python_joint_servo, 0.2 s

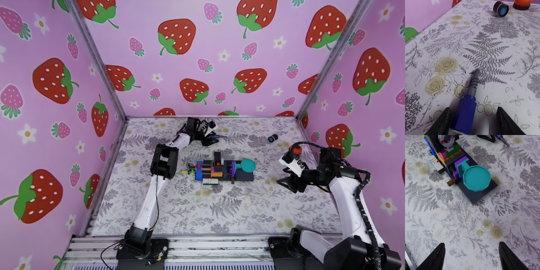R joints -18 61 52 -63 -39 -63, 231 -272 182, 42 52 -74, 77 -63 -1, 63. L joints -18 161 131 -12 50 34, 575 -16 15, 22 -88 -43, -97 -25 2, 54. Camera -123 66 883, 64 0 -77, -1 -100 0
right.servo_j([-0.313, 1.073, 0.916, -1.107, -0.674, -1.096])
right.gripper.move(0.063)
left.servo_j([-0.310, 2.815, 2.287, -0.209, 0.870, 0.596])
left.gripper.move(0.054)

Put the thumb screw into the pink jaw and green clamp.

left.servo_j([-0.311, 2.814, 2.292, -0.200, 0.869, 0.594])
